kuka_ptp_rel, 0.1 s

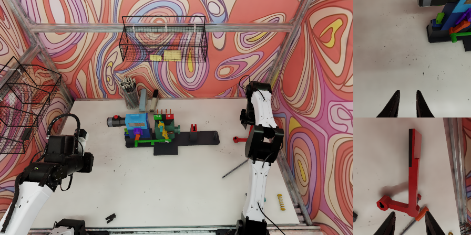R joints -10 142 142 -90 11 11, 458 -419 97, -4 -18 -98, -37 -91 19, 40. L joints -5 52 50 -50 -1 0, 253 285 180, 61 -4 -79, -8 -100 -1, 22. Camera -129 -56 880, 64 0 -77, -1 -100 0

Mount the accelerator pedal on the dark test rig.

R: PTP_REL {A1 0.00, A2 -0.33, A3 -0.64, A4 0.41, A5 0.01, A6 -0.02}
R: GRIP(40.9)
L: GRIP(22.0)
